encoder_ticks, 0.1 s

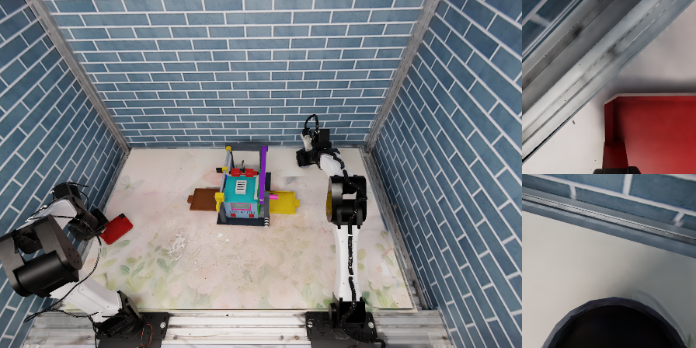R joints 1 144 119 -21 -12 -13, 643 -268 52, 67 21 -71, 31 -95 0, 67. L joints 34 98 62 -39 -4 -14, 285 509 51, 17 19 -97, 74 -67 0, 16. Camera -120 -86 875, 63 1 -78, 0 -100 -2
2058,3681,3397,1804,1906,1895,67,2429,3163,2750,1602,2006,1892,16

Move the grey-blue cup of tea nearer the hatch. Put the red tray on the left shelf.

2059,3651,3400,1771,1903,1891,26,2425,3153,2758,1584,2005,1888,0
